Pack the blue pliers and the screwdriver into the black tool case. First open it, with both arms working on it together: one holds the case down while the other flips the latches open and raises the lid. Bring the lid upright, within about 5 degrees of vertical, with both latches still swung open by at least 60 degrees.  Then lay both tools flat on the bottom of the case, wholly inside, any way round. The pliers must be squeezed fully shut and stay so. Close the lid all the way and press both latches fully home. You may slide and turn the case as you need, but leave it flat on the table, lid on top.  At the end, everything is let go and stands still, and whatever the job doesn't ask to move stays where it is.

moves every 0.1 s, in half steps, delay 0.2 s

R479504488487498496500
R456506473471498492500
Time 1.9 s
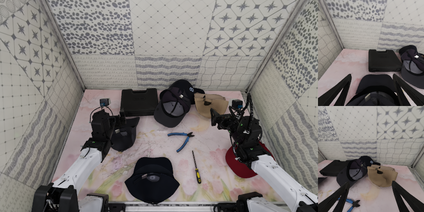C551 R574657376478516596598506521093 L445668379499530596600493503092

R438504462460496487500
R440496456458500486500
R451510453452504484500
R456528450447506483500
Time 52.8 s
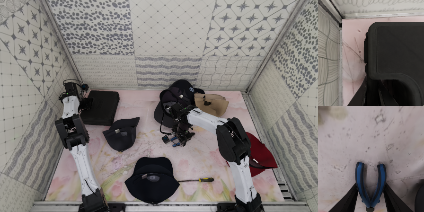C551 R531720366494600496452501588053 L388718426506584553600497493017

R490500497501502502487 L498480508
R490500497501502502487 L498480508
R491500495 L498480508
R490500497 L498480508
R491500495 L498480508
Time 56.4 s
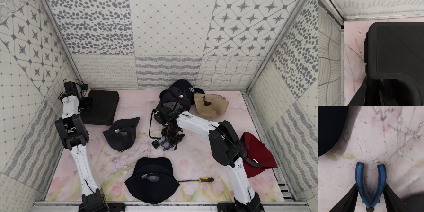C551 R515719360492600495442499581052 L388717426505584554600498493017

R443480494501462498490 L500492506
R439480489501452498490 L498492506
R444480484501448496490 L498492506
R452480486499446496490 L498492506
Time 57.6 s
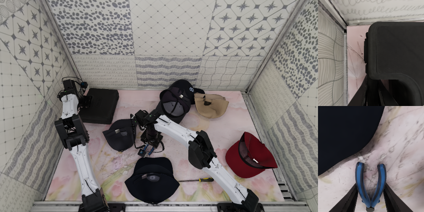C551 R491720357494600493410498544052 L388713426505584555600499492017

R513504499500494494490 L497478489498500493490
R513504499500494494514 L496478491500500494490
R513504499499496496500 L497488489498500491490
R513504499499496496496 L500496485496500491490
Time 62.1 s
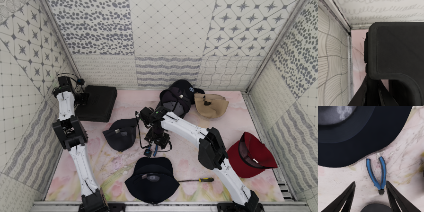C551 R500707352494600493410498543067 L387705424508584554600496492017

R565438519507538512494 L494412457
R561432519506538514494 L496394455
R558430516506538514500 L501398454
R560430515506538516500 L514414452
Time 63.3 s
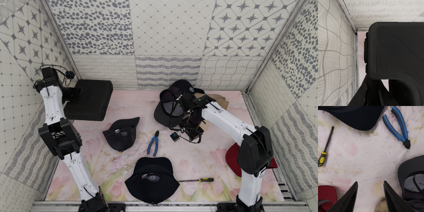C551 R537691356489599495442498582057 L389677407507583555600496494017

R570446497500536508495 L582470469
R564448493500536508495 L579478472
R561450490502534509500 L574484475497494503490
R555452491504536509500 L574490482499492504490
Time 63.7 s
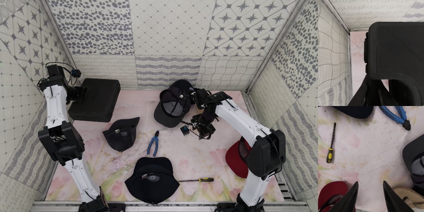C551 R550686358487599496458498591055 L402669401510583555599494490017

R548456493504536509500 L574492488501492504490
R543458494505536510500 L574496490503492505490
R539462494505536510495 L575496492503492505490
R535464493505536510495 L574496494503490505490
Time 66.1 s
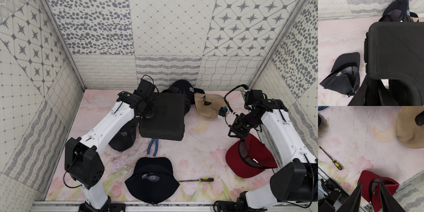C551 R588676354480597515558500581038 L486669379511585551599494488017

R523468513516540509500 L570552497506488508490
R523468513519540507500 L566550496506486508490
R523468513519538507494 L568548496508486509490
R525468513519538507494 L571546497510486507490
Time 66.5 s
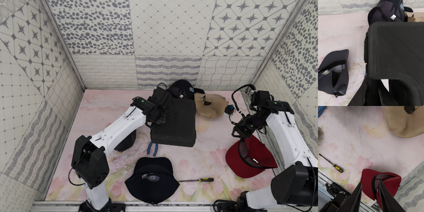C551 R592675353481596518572501570038 L499674374511585551599494488017

R527468514519538505500 L571542497510488507490
R527468514519538505500 L573540498513488506490
R527466514519540505500 L573534500513488506490
R529466515519540505500 L576526503515486504490
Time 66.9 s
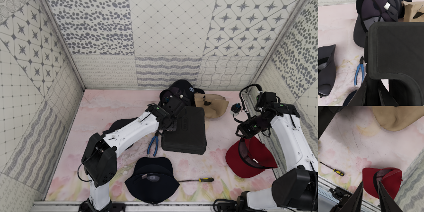C551 R596674353483596523583502556033 L511681369510587549599495488017

R521470514518530503500 L578524504518486503490
R512472516516518501500 L577528501517486505490
R506474516517510499500 L568530501515488504490
R506474516517506499500 L562542503515488506490
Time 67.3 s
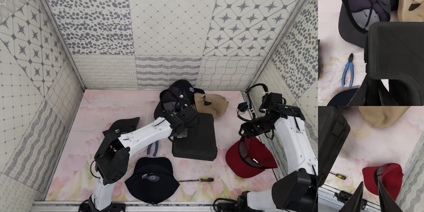C551 R600673353484595527592504540033 L524688363509587549599496488017

R506474516518506497500 L553554503515488506490
R506474514518504497500 L539546509517488507490
R506474514518504497500 L534554514517490507490
R506474514518504497500 L529558516519490505490
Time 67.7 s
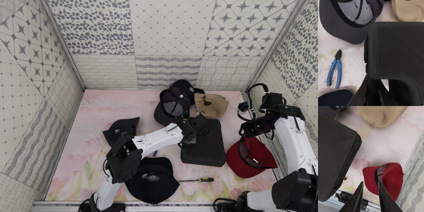C551 R600673353484595527592504539033 L534695359508587548599497489017

R506474514518504497500 L521544521519490505490
R506474514518504497500 L514556516519490507490
R506474514518504497500 L509562513516492509490
R506472514518504497500 L507560512516492511490
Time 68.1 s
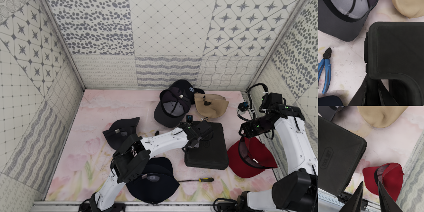C551 R600673353484595527592504538033 L539702358509587549599496490017

R505476512515504498500 L504558514516494511490
R504484509509504498500 L502550515516494511490
R504492509506504500500 L498538516516494509490
R504494507 L497534518516492509490
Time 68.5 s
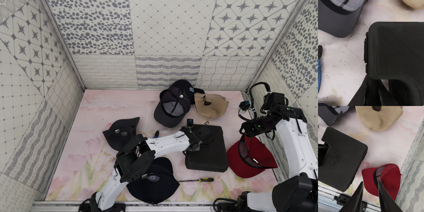C551 R600670353485594532592501538033 L540709358508587549599496490017

R504492507 L497534518516492509490
R502494507 L495536517516492511490
R503494505 L494540515515494513490
R503494505 L492542514513494512490
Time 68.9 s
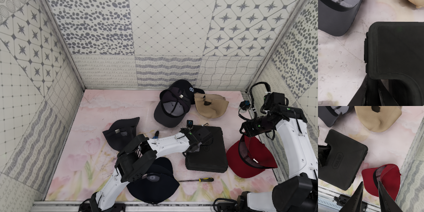C551 R600670354486593533593501537033 L541711358509586550599495491017

R503494505 L492542514513494512490
R503492505 L492536514513494512490
R503492505 L492530514516494511490
R503494505 L492524514516494511490
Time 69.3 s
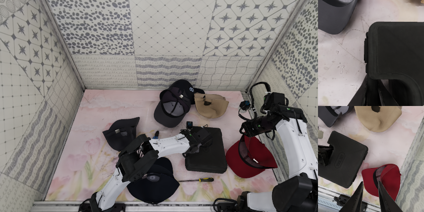C551 R601670354486593533593501537033 L541714358508586550599496491017

R503494505 L492520514514494510490
R503494505 L492516514513494512490
R501494504 L494516515514494510490
R501494504 L494516515514494510490
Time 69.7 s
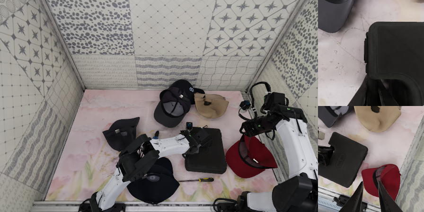C551 R601670354486593533593501537033 L540716358508586550599496491017

R501494504 L494516515514494510490
R501494504 L494516515514494510490
R501494504 L494516515513494512490
R501494502 L492514512514494510490
R501494502 L495506511512496508490
R502496501 L491504510508496509490
L491504510508496509490
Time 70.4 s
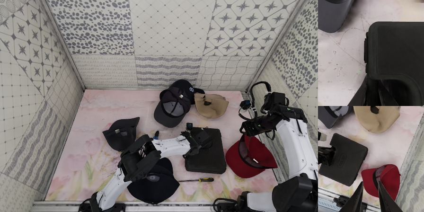C551 R601670354486593534593501537033 L541717359507585552600497492017

L491504510508496509490
L491504510508496509490
L491502510508496509490
L491502510508496509490
L491502508508498509490
L490502507506498508490
L492502506506498508490
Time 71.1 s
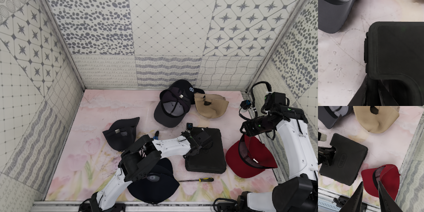C551 R601670354486593534593500536033 L541717359506585553600498492017

L490502505506498508490
L491502508506498508490
L491502508506498508490
L490502505506498508490
L491502508506498508490
L491502516507498506490
L493504525507498506490
L493510525507498506490
L495516524506500508490
L492514521506500508490
L491514518506498508490
L489514518504498507514
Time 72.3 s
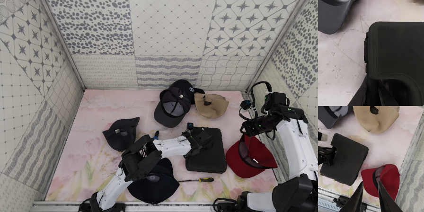C551 R601670354486593535593500536033 L542718360507584553600497492017

L489514518504498507510
L487514517504498509507
L483520510503498511500
L477524506500498515500
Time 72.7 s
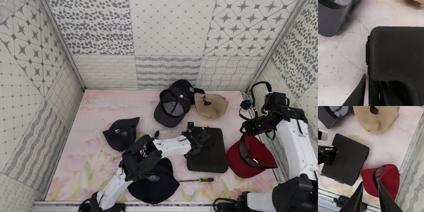C551 R601670354486593535593500536033 L543717361508583555600495492027

L478526504500500515500
L476526504500500515500
L476526504500500515500
L478498498500500515500
L477468493500500515500
L477442487499500516500
L471426484502510513500
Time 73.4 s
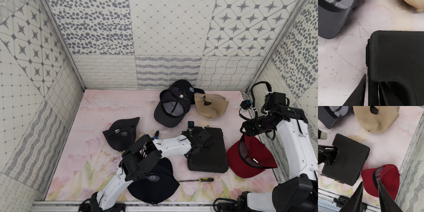C551 R601670354486593535593500536033 L544716362509583555600494492027

L464418479505520510500
L459436476508534509495
L460468474510544509495
L467500476510552507495
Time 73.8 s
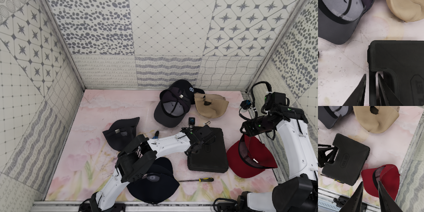C551 R601670354486593535593500536033 L543705361512581557599493489025

L477514479510556507500
L482508489512556501495
L487496494515556498500
L488492492516558496495
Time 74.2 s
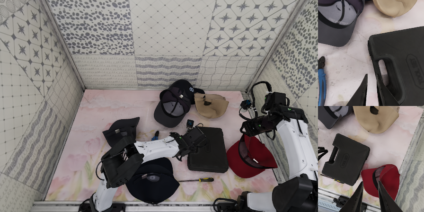C551 R601670354486593535593500536033 L539703356523579556595493470020

L491492489516558494500
R477512516496504499494 L493496488516554496500
R454522531494508498494 L493498488515550498500
R435534544492512498500 L494498486513546498500
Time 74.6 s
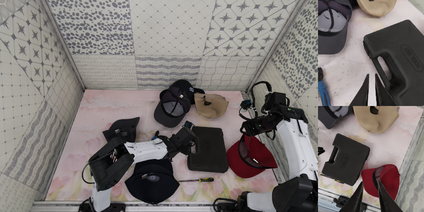C551 R601670354486593535593500536031 L536703355542574552584491446014

R434544550490518497500 L492500485513544498495
R442548552488524497500 L488500484511544499500
R443544553491526495500 L488502484511544499500
R445542555491528493492 L488502482511544499500
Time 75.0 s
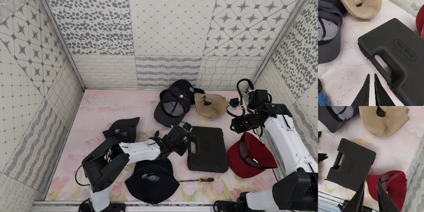C551 R590673360486594532594502535027 L535703354554569547572491431009

R443542554491526493492 L487504480511544497500
R443544554491526493500 L488504478511544497500
R440546549491526493500 L486504475511544497500
R439546545492526491500 L488502476511544497500
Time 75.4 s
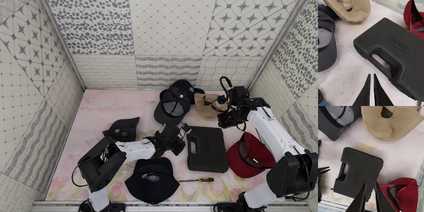C551 R578679368489595529596503527020 L534702354564566540558492419008

R438546543492526491500 L487502473511544497500
R436546536491526487494 L487502473511544497492
R434548527492526485494 L485504471511544497492
R433550516491526481500 L485506471511544497500
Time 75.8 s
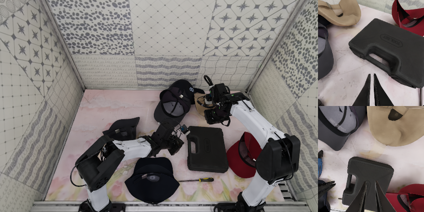C551 R566684375493596526598502519019 L533702353572562531544494410004

R435550502488526476500 L487508471509534498500
R437550495487526473500 L491510474504524499500
R445548490487524471500 L492512477502516501500
R469542485489520474500 L491512481499512502500
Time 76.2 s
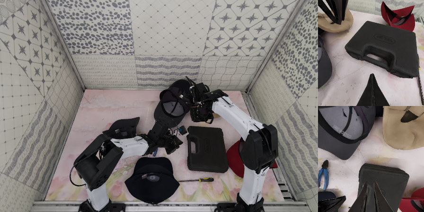C551 R552689380499597525599498510014 L532701352578559523530498405000

R482538482489520474500 L488514482499510502500
R490534483491518474500 L488516482499508504500
R489534487491516474500 L486516484499508504500
R488534484490512476500 L485516485499506504500
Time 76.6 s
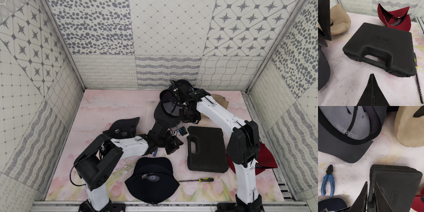C551 R542692380506597522600493504014 L532701351579557521527498404000

R495534482490510476500 L486516484499506504500
R501532482490508478500 L485516485499506504500
R505530483491506479500 L487516486499506504500
R504530485491506479500 L487514486499506504500
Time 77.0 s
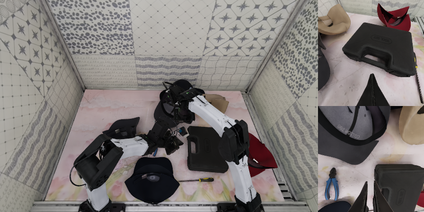C551 R536694380511597521599489498014 L532701351579557521527498404000

R502530486491506479500 L487514486499506504500
R500532485491504479500 L487514486499506504500
R508530486491504479500 L487514486499506504500
R515528484493502481500 L487514486499506504500
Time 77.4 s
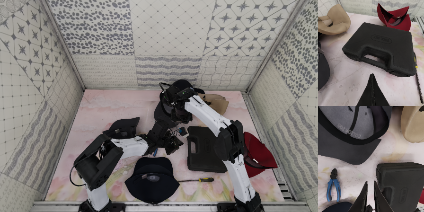C551 R534694380513597520599487495014 L532701351579557521527498404000

R519524485493502481500 L489512488499506504500
R518524487494502484500 L492506491
R518524487494500484500 L495502495
R518524488494500484500 L496502493
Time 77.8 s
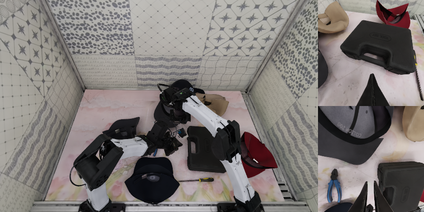C551 R533695379515597519599486494014 L531702350579558520525498403000

R518524488494500484500 L496504493
R518524488494500484500 L495504495
R518524488494500484500 L495504495
R518524488494500484500 L495504495
R516524488494500486500 L495504495
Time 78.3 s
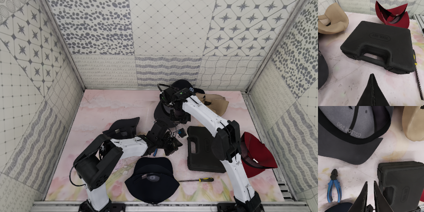C551 R533695379516597519599485494014 L531702350579558519524499403000

R512522489493500488500 L495504495
R507516491494500492500 L495506495
R504510495 L495504495
R503504497 L497504495
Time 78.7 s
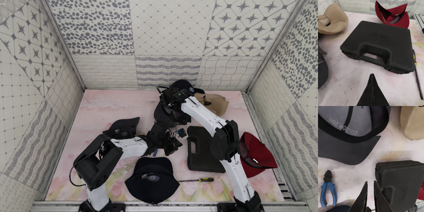C551 R535697378521596517598480494014 L531702350579558519524499403000

L497504497
L497504497
L497504497
L497504497
L497504497
L499504498
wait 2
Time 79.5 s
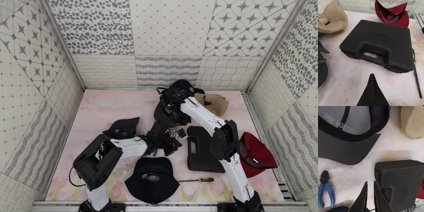C551 R535698378522596516598479494014 L531702349579558519524498403000

hold
R504508495 L531502494
R507518490498500501500 L559504490
R511524484496500501500 L584506491
R504504495 L573508498
R499492502505502510500 L556526508500494500500
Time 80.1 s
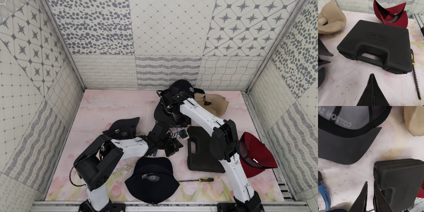C551 R537703376525596512597475495014 L534702347579559517522498403000

R501490502507502512500 L542538514500492500500
R501486502507502512500 L532532518502492501500
R500484506507502512500 L526534518502492499500
R497480512509500513500 L523530515503494497500
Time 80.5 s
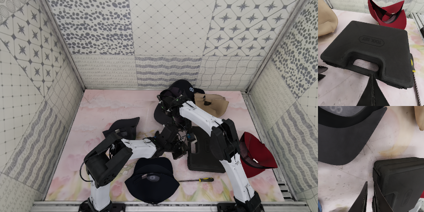C551 R539707373527596509596473496014 L541706345579560515521497402000

R497478510509500513500 L521532514503494497500
R502476509507500512500 L516540511500494500500
R501472511507500512500 L511548505499494504500
R501472511507500512500 L506554502496494505500
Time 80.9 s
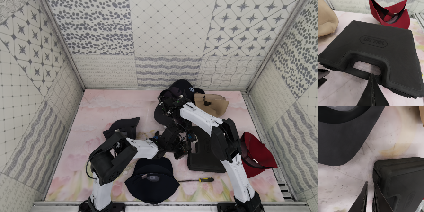C551 R539709373527596509596473496014 L544708347580557517521499402000

R502472509507500510500 L502560499494494507500
R500472506505500510500 L499566496493494509500
R500472506505500510500 L496568493490494512500
R505472505505500510500 L493566490490494514500
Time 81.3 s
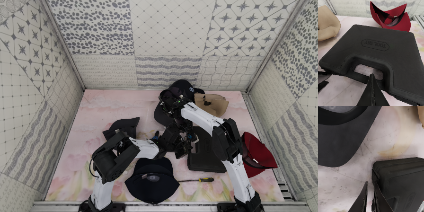C551 R540709373527596510596474495014 L545708349582553519521502402000

R510472507505500510500 L489566488487494515500
R509472507505500510500 L489568487487494515500
R509472507504500509500 L489568487487494515500
R509472507504498507500 L489568487487494515500
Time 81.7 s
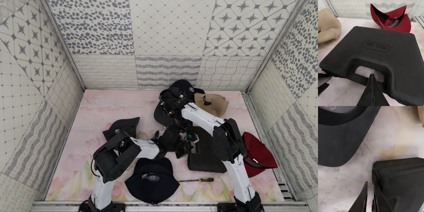C551 R540709373526596511597475495014 L546708349583552520522502402000

R507472506504498507500 L487568486487494517500
R507472506504498507500 L487568486487494517500
R507472506504500507500 L487568486487494517500
R507472506504500507500 L487568486487494517500
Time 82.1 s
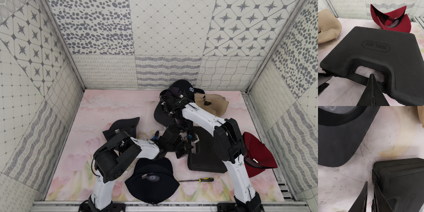C551 R540709373525596511597475495014 L546708349583552520522503402000

R507472506504500507500 L487568486487494517500
R507472506504500507500 L487568486487494517500
R507472506504500507500 L485566485487496517500
R505472504504500507500 L485566485485496516500
R503474505504500507500 L484562485487496517500
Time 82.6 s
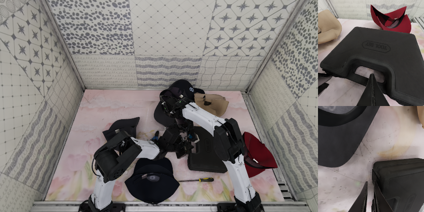C551 R541709373525596511597475495014 L547708349584551520522503402000

R499484502 L482562484484496518500
R496496499 L482562484486496519500
R494500498 L482562484484496518500
R494498500 L482562484484496518500
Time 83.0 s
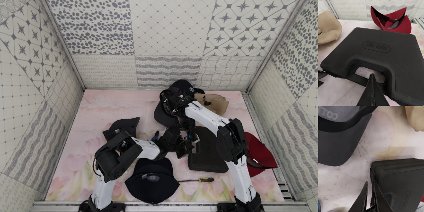C551 R542706374523596513597477494014 L547708350584550521522503402000

R494496500 L482562484486496519500
R494496500 L482562484486496519500
R494496500 L482562484486496519500
R494496500 L482562484486496519500
R494496500 L482562484486496519500
R494496500 L482562484484496518500
R494498500 L482562484484496518500
R496498501 L482562484484496518500
L482562484486496519500
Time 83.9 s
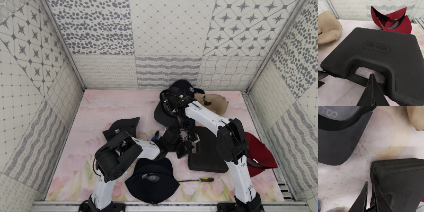C551 R542706374523597512597478495014 L547708350584550521522503403000

L482562484486496519500
L482562484486496519500
R504500501 L482564484486498519500
R508500502 L482562484484498518500
R512500503500502500500 L480562484484498518500
R515500506 L480562484484498518500
R513500506 L480562484484498518500
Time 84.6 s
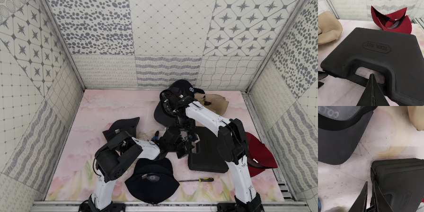C551 R542706374522597512598479495014 L547708350584550521522503403000

R512500503 L480562484484498518500
R511510499497502495500 L480562484484498518500
R512522495493502494500 L480562484484498518500
R512532489491502495500 L480562484484498518500
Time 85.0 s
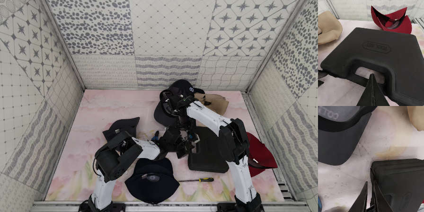C551 R542706374520597512598480495014 L547708350584550521522503403000

R513542485487504494500 L480562484484498518500
R512538487487504494500 L480562484484498518500
R512540489488504492500 L480562484484496518500
R512544487486502492500 L480562484484496518500
R513550485486502492500 L480562484484498518500
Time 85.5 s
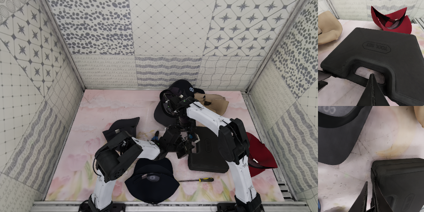C551 R542707373520597511598481495014 L547708350584550521522503403000

R513550485486502492500 L480562484484498518500
R513552483484502491500 L480562484484498518500
R512558480484502491500 L480562484484498518500
R512564479482502491500 L480562484484498518500
R513568477479504492500 L480562484484498518500
R513568477479502492500 L480562484484498518500
R513568477480502490500 L480562484486498519500
R513568477480502490500 L480562484486498519500
R515568477480502490500 L480562484484498518500
R513568477480502490500 L480562484484498518500
R513568477480502490500 L480562484484498518500
R513568477480502490500 L480562484484498518500
R513568477480502490500 L480562484486498519500
R507568477481502493500 L480562484486498519500
R502568480481502495500 L480562484484498518500
R495568480482502497500 L480562484484498518500
R490568483484502498500 L480562484484498518500
R486568484484502499500 L480562482484498518500
R483566487485502500500 L480562484484498518500
R480564490486502498500 L480562484484498518500
R475560493488502499500 L480562484484498518500
R472554496490502497500 L480562484484498518500
